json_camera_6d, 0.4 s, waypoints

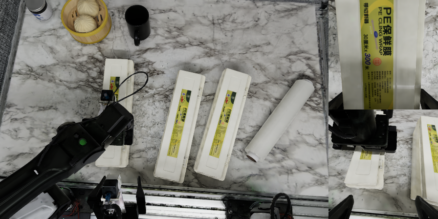R -114 192 617, 2 -68 74, 100 1 -1, 89. L -156 54 706, 1 -12 99, 100 5 -1, 93. Camera 780, 0 -21 -98
{"right": {"position": [-0.114, 0.192, 0.617], "rotation": [-0.003, -0.736, -0.677, 1.000, 0.009, -0.014], "gripper": 0.089}, "left": {"position": [-0.156, 0.054, 0.706], "rotation": [0.050, -0.991, -0.120, 0.999, 0.051, -0.008], "gripper": 0.093}}

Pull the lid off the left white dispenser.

{"right": {"position": [-0.114, 0.192, 0.617], "rotation": [-0.003, -0.736, -0.677, 1.000, 0.009, -0.014], "gripper": 0.090}, "left": {"position": [-0.156, 0.053, 0.705], "rotation": [0.049, -0.991, -0.124, 0.999, 0.050, -0.005], "gripper": 0.091}}
